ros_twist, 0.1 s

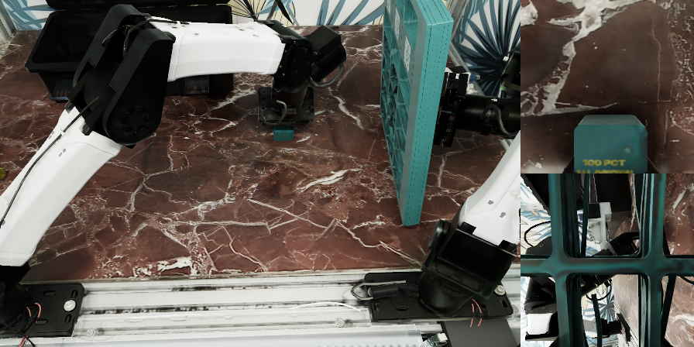R 276 -293 137, 42 89 -17, -10 -14 -98, 50. L 371 -110 14, 42 0 -91, -2 -100 0, 38. Camera -201 -38 563, 62 -3 -78, -4 -100 1

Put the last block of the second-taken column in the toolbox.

right_twist: {linear: {x: 0.000, y: 0.000, z: 0.000}, angular: {x: 0.00, y: 0.00, z: 0.00}}
right_gripper: {position: 0.007}
left_twist: {linear: {x: 0.004, y: -0.001, z: 0.001}, angular: {x: -0.04, y: 0.01, z: 0.00}}
left_gripper: {position: 0.025}
